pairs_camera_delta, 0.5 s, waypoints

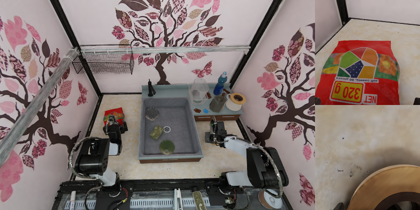R 365 225 935, 5 18 98, 100 6 -7, 50. L -294 128 939, -30 -48 83, 95 -21 22, 95. Camera 885, -1 -64 -77

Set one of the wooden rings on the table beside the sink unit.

R: position x=+4 y=-16 z=-40 rotation rx=+0.0 ry=+1.0 rz=+1.1 grip=+1 | L: position x=+0 y=+0 z=+0
